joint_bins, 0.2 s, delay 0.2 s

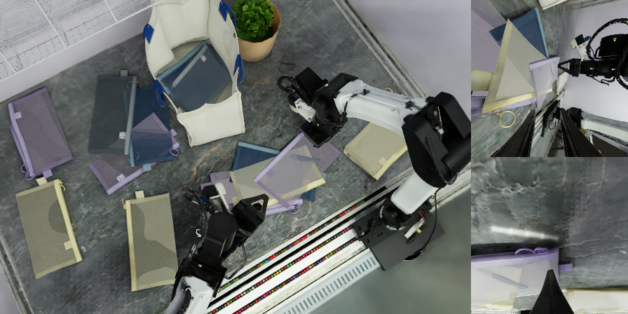R joints 10 100 57 -51 0 -1, 266 -262 18, -8 -2 -100, 17 -99 0, 0. L joints -53 84 26 28 16 -80, 185 -27 89, 25 -83 -49, 16 -47 87, 37. Camera 102 87 1010, 22 -13 -97, -51 -86 0

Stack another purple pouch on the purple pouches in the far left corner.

128 128 128 128 128 128 0 127 150 137 143 132 130 99
